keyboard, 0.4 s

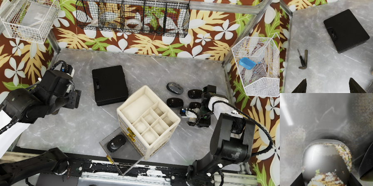R 344 859 348, 11 99 1, 21 -3 98, 56. L -257 584 349, -1 74 67, 98 15 -16, 66. Camera 887, 2 86 52, 100 -3 0

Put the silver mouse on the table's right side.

R> d1 f1 s1 z21
